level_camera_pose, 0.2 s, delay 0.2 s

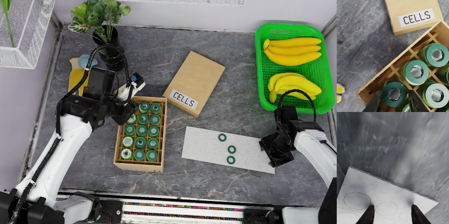R 359 883 154, -1 100 -9, 36 -8 -93, 49. L -121 737 288, 36 87 35, 70 0 -71, 37. Camera 901, 0 94 34, 100 0 0
R590721289499600491536492407049 L470684322536587535570500429037

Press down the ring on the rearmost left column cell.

R590721288499599489535490407050 L470676322538582543571504429017
